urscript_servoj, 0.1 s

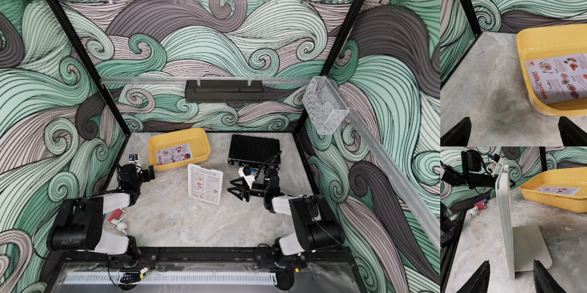R joints 10 86 21 39 -63 -4, 265 -107 141, 25 95 -19, 90 -30 -32, 47. L joints 3 84 26 30 -7 -3, 383 345 107, 87 16 -47, 18 -98 -2, 91. Camera -127 -56 888, 64 0 -76, 0 -100 0
servoj([0.1675, 1.4986, 0.3744, 0.6730, -1.1042, -0.0690]) # right
rq_move(124) # right
servoj([0.0571, 1.4644, 0.4518, 0.5178, -0.1196, -0.0438]) # left
rq_move(0) # left

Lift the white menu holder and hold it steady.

servoj([0.1723, 1.5007, 0.3970, 0.6637, -1.1254, -0.0780]) # right
rq_move(127) # right
